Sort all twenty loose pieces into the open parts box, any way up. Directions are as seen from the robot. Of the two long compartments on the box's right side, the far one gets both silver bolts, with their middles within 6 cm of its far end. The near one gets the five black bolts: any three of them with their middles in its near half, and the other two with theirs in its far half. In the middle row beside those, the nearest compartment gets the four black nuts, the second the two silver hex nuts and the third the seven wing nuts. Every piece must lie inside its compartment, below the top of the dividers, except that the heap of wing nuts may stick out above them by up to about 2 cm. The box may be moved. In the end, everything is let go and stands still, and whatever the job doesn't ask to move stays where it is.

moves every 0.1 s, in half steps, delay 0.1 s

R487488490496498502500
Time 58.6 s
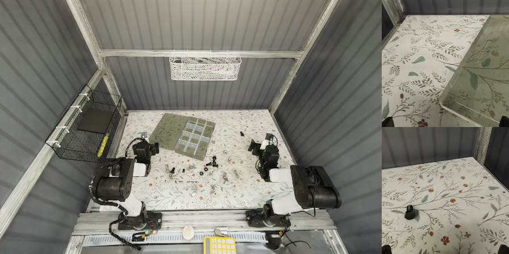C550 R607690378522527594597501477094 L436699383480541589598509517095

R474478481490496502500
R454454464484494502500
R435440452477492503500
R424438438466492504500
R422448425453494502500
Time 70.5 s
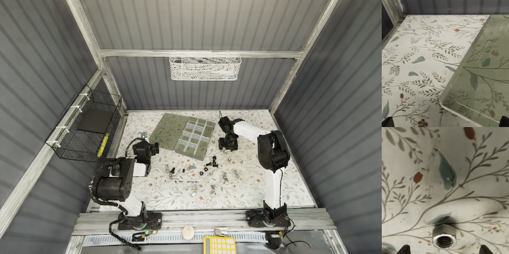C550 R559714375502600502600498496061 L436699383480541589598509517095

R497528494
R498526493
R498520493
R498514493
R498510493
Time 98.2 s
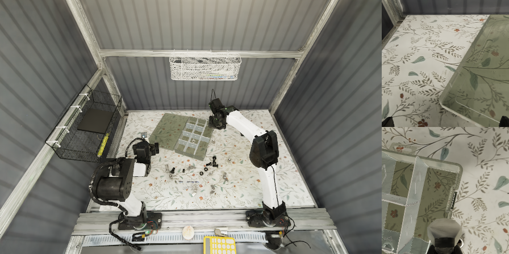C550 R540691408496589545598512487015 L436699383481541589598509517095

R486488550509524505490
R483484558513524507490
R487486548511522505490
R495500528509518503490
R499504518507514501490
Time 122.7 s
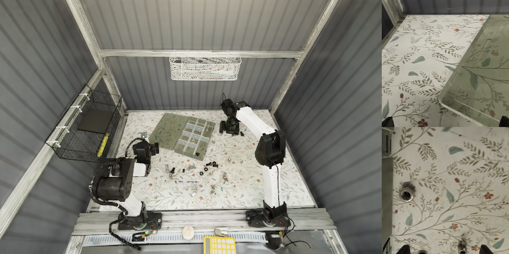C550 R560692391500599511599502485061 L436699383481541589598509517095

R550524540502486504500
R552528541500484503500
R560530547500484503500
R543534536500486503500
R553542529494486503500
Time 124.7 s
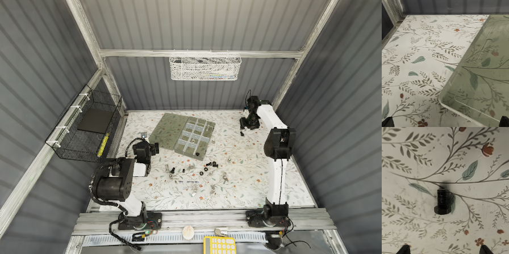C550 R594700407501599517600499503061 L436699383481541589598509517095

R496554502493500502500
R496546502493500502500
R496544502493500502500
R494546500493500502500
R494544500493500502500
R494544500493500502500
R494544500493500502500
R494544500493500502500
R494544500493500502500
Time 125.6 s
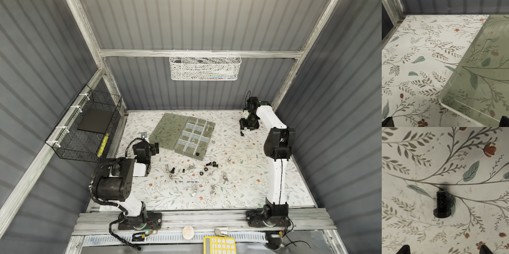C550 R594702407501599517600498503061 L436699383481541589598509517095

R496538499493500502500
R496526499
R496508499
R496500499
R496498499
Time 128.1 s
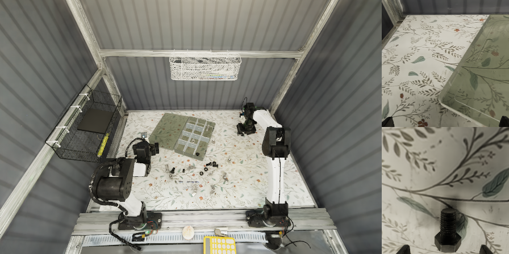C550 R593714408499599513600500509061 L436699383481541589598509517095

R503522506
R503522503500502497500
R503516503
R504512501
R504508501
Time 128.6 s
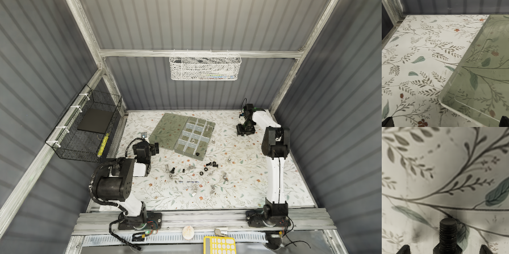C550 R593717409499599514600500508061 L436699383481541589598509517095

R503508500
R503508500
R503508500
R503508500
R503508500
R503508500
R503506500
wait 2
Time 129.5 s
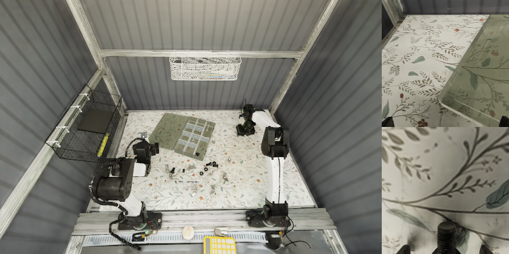C550 R593718408500599513600499508061 L436699383481541589598509517095

hold
hold
R500498500500500500460
R500498500500500500460
R500498500500500500477
R499498501500500500495
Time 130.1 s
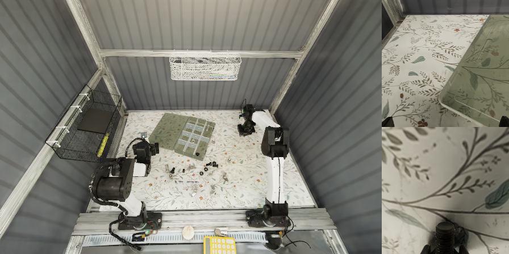C550 R593718408500599513600499508025 L436699383481541589598509517095

R499498501500500500495
R500498500500500500495
R490460499501502501475
R480422495503504503490
R456408488503508503490
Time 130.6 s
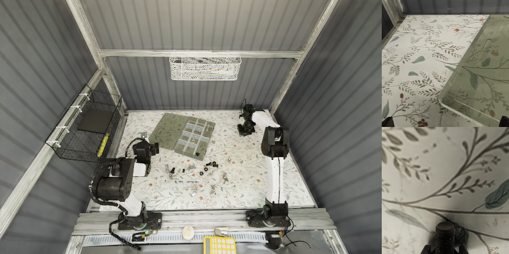C550 R593718408500599513600499507024 L436699383481541589598509517095

R437406482503512503490
R434412476503514503490
R432408476504516504490
R433406480507518504490
R432402479507518504490
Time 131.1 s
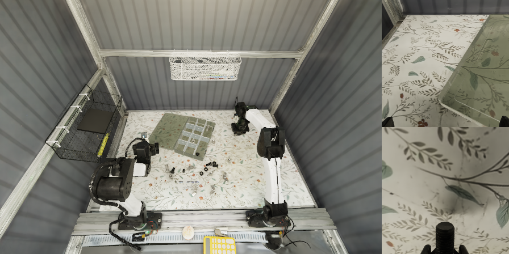C550 R580711404500600509600500503024 L436699383481541589598509517095

R452414484509514503490
R449426481506516503490
R444436477501518501490
R434442476500518500490
R423442473500518503490
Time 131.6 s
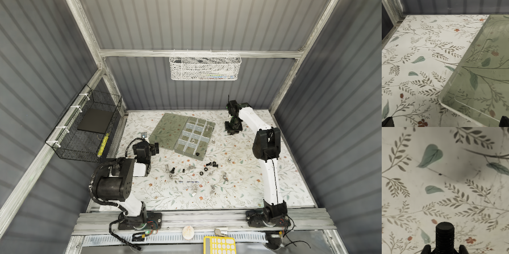C550 R567704401500600509600501495024 L436699383481541589598509517095

R421454466496518502490
R426462465494520500490
R454476473494516500490
R456482471494516500490
R451480470499518501490
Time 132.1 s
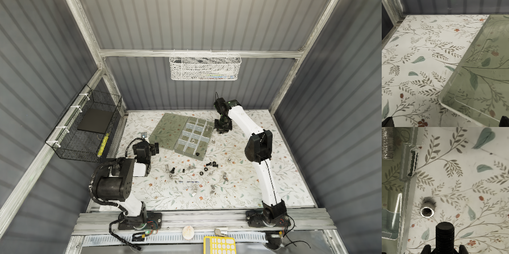C550 R550697397498600510599503489024 L436699383481541589598509517095

R436474472502518504490
R447476477503514503490
R440482482506514506490
R442492486506516506490
R430500486506518508490
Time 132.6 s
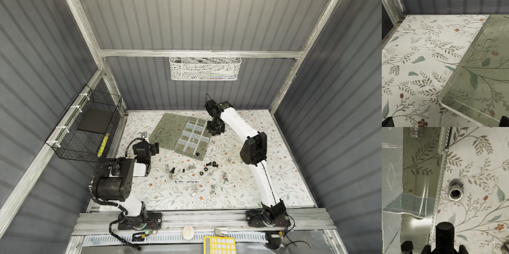C550 R538695391497599510598505482024 L436699383481541589598509517095

R445500491507514507490
R442510489503516508490
R440520487497518511490
R455522490496516510490
R463528495495516509490
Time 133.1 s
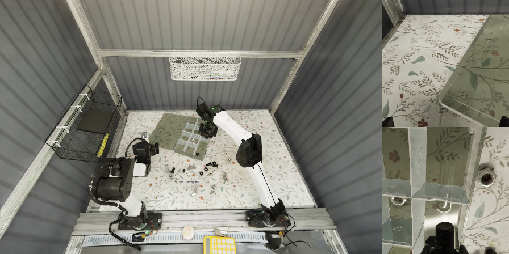C550 R526697387495599511596508474024 L436699383481541589598509517095

R473524502496516507490
R489528500492514503490
R498530496490510499490
R503524489489506497490
R505518491493504499490
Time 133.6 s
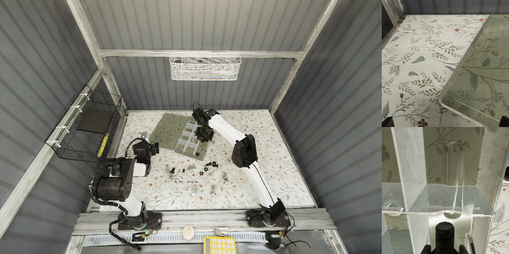C550 R523706386496600506594506466024 L436699383481541589598509517095

R504512496496502499490
R504512498
R503512500
R504518501499500499490
R503516503
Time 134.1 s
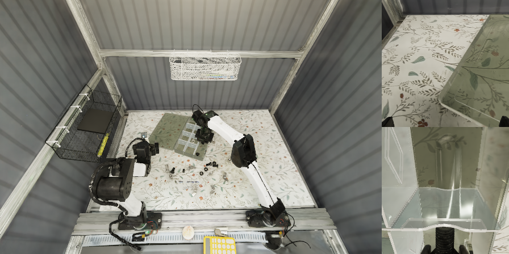C550 R523709386498600504594504465024 L436699383481541589598509517095

R504518504500500497490
R506514503
R507510501
R507506501
R507502501
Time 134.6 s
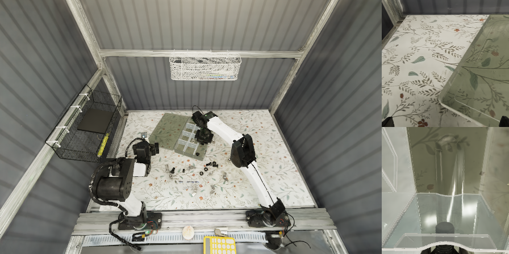C550 R523712386498600504594503465024 L436699383481541589598509517095

R507500501
R507502501
R507500501
R507502501
R507500501
R507500501
R507500501
R507500501
R507500501
R507500501
R507500501
R507500501
R506500500
R506500500
R506500500
R504500498
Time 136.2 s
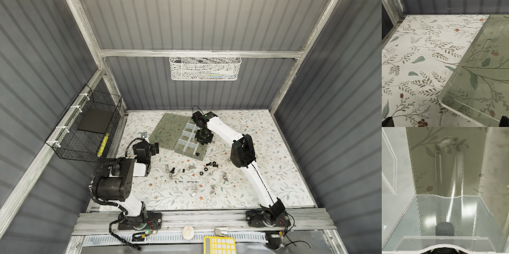C550 R523712386499600504594503465024 L436699383481541589598509517095

R504500498
R504500498
R504500498
R504500498
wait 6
R503498500500500500514
R501498499500500500506
R500498500500500500505
R499494501
R499494501
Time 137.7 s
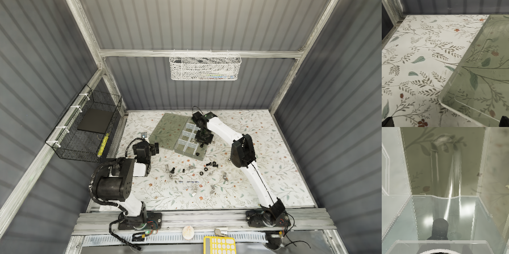C550 R524713386499600503594502465030 L436699383481541589598509517095

R499494501
R500494503
R503458503503492506500
R504420501503482511500
R507418496502468513500
R506420494502456516500
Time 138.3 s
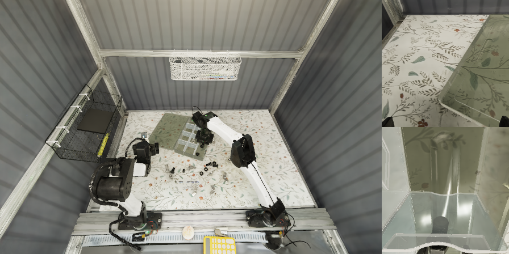C550 R524711385499600502595501470030 L436699383481541589598509517095

R507428496503450517500
R506430497506446517500
R504434498506444517500
R506434500507442518500
R506438503509442520500
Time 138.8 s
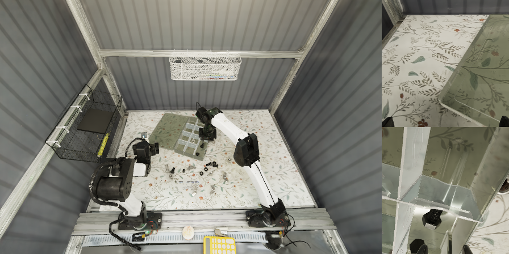C550 R527704385494600501600506497030 L436699383481541589598509517095

R509436505509440520500
R506438514515442522504
R502440524519442524500
R505440524520442525506
R506442522522442524500
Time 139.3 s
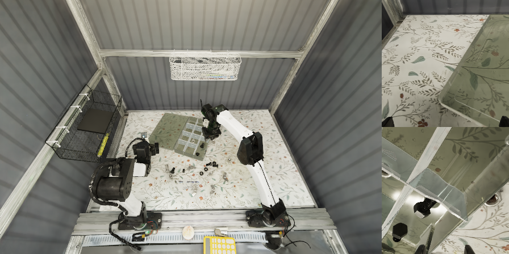C550 R531701388488599500595511529035 L436699383481541589598509517095

R512448520520442522506
R515450519520442522500
R517456519522440524506
R520458519522440524500
R520462522525440524500
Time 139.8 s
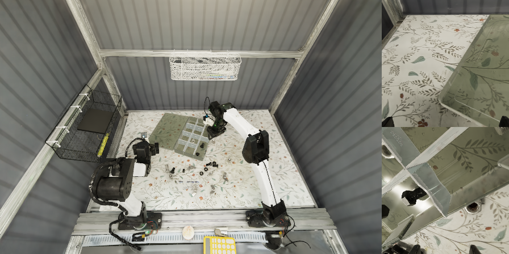C550 R538699390481598500580515557044 L436699383481541589598509517095

R519462524526440525500
R515466522526440525500
R512466522526440525500
R508468521527440523500
R507470518527440523500
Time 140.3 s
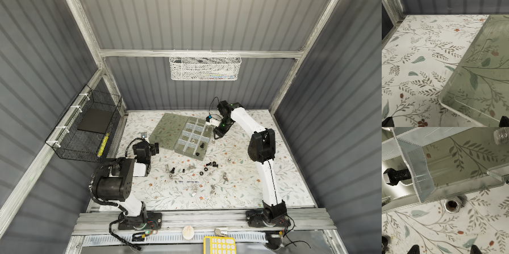C550 R545701394474597500557515581045 L436699383481541589598509517095

R505486515525440524500
R500498514522442524500
R495482514527444523500
R492468514530446523500
R486478509527448523500
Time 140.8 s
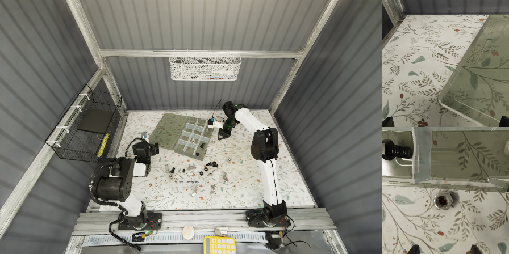C550 R550704395468595499527511596045 L436699383481541589598509517095

R480480509525450524500
R479484508520456522500
R476486508516470518500
R476492505512482514500
R477498503507490513500
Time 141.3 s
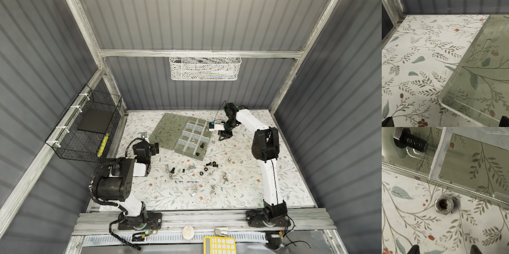C550 R549706396463593498503503600045 L436699383481541589598509517095

R479500502506494511500
R479498505504496510500
R477498503504498510500
R479496505504498510500
R479494502503498508500
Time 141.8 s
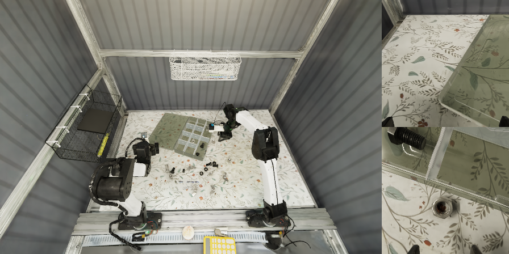C550 R549709396463593499502502600045 L436699383481541589598509517095

R479490502503498508500
R479488502503498508500
R480488500503496508500
R479488499503496508500
R480488498502498507500
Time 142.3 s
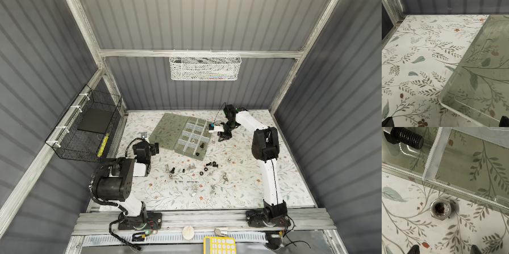C550 R549710397462593500502501600045 L436699383481541589598509517095

R480488498502498507500
R480488498502498507500
R480488498502496507500
R480488498502496507500
R480488498502498507500
R480488498502498507500
R480488498502498507500
R480488498502496507500
R480488498502496507500
R482488499502498507500
R484488499502498507500
R486488500502498507500
R486488500502498507500
R486488500502498507500
R486488500502498507500
R486488500502498507500
R486488500502498507500
R486488500502498507500
R489488500502498507500
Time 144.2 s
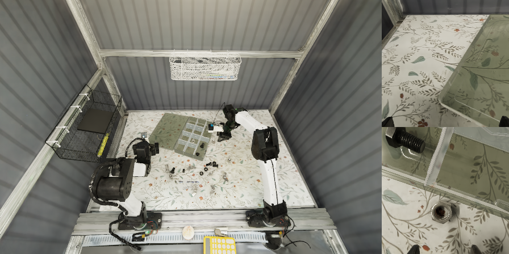C550 R548709396462592500501501600045 L436699383481541589598509517095

R492490500
R496492502
R499492501
R499492501
R499494501
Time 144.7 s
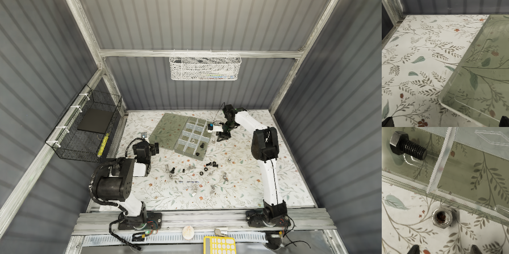C550 R546709396459591499500501600045 L436699383481541589598509517095

R494494506505490513496
R490494513506478525500
R483510506503476528500
R482524499500478523500
R489540492496484516500
R490544490495488511500
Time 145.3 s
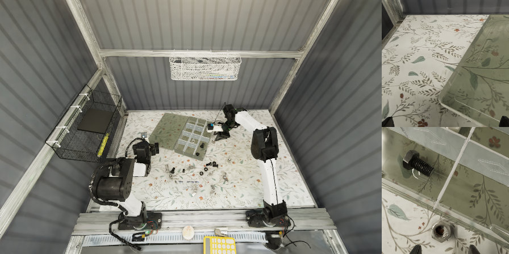C550 R542708397449586497489497599041 L436699383481541589598509517095

R494542489495492509500
R498542493493496504500
R501542496493500502500
R501542499493502499500
R503542497494504497500
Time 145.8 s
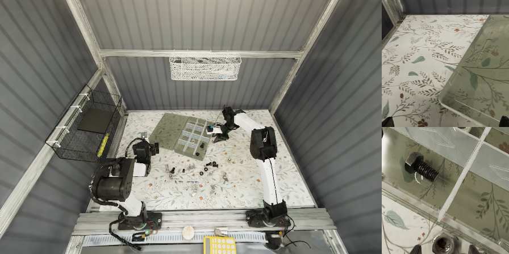C550 R540712396446584495485497599041 L436699383481541589598509517095

R503542497493504496500
R503538494493504496500
R503530497493504496500
R504528496493504496500
R504528493493504496500
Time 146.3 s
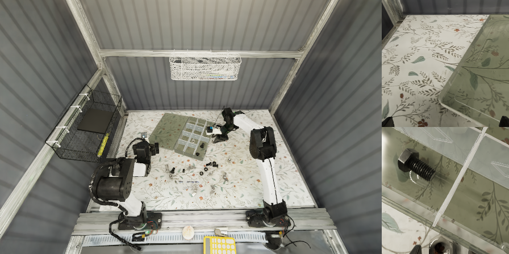C550 R540714396446584495486497599041 L436699383481541589598509517095

R506526494493502496500
R504526493493502496500
R506526494493502496500
R506526494493502496500
R504526493493502496500
R506526494493502496500
R504526493493502496500
R504526493493502496500
R504526493493502496500
R506526494493502496500
R506526494493502496500
R506522494494502494500
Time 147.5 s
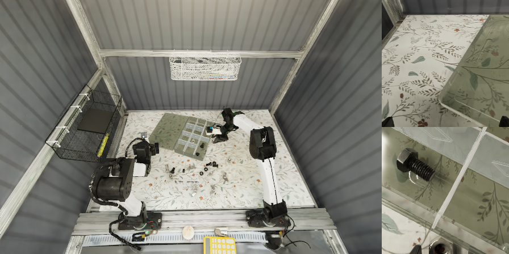C550 R540715396446584495487498599041 L436699383481541589598509517095

R506518494496502496500
R504516496
R506516497
R506514497
R506514497
R506514497
R506514497
R506514497
R506514497
R511516500498500496500
R520516502501498499500
